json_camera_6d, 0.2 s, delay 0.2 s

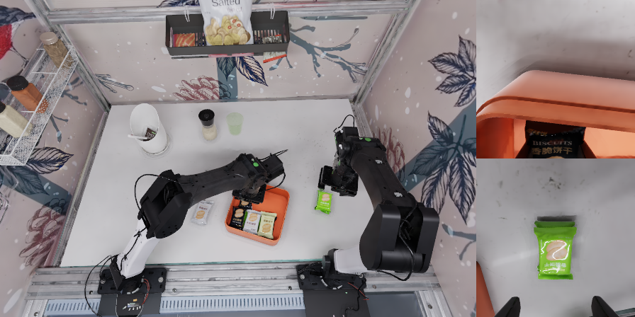R 305 104 821, 2 53 85, 96 24 -17, 60. L 33 135 891, -4 40 92, 97 23 -6, 35. Camera 866, -2 -52 -85
{"right": {"position": [0.305, 0.104, 0.821], "rotation": [0.293, -0.816, 0.499, 0.956, 0.240, -0.170], "gripper": 0.060}, "left": {"position": [0.033, 0.135, 0.891], "rotation": [0.237, -0.888, 0.393, 0.971, 0.233, -0.060], "gripper": 0.035}}

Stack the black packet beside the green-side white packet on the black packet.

{"right": {"position": [0.305, 0.104, 0.821], "rotation": [0.293, -0.816, 0.498, 0.956, 0.240, -0.170], "gripper": 0.060}, "left": {"position": [0.027, 0.108, 0.845], "rotation": [0.240, -0.878, 0.413, 0.968, 0.247, -0.039], "gripper": 0.032}}
